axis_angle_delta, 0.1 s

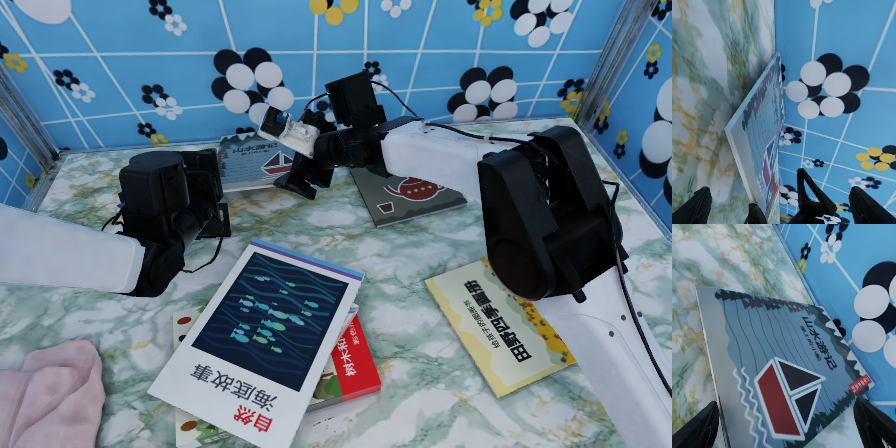R 584 61 75, 47 73 -49, 87 -30 39, 93. L 516 175 97, 93 -14 -35, 35 -1 94, 93. Camera 21 3 542, 65 -2 -76, -7 -100 -3

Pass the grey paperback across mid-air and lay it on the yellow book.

right position: 1.8 -1.5 1.9; rotation: 0.00 -0.79 -0.61 4.7; gripper: 9.3
left position: 0.7 0.1 -0.8; rotation: -0.03 -1.00 -0.06 1.2
